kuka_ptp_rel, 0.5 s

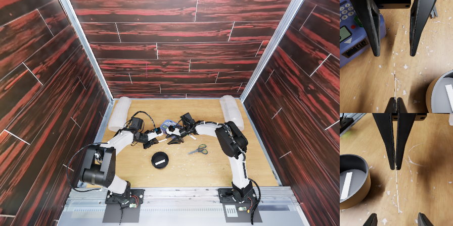R joints 34 122 78 -14 -59 -51, 306 67 68, -24 86 -45, 97 25 -5, 43. L joints -10 87 49 -31 39 57, 285 144 84, 15 -67 -73, -97 -25 3, 0. Camera -127 58 876, 63 0 -77, -1 -100 -1

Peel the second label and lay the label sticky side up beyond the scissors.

R: PTP_REL {A1 -0.01, A2 0.05, A3 0.20, A4 -0.14, A5 0.12, A6 -0.08}
R: GRIP(43.7)
L: GRIP(0.0)
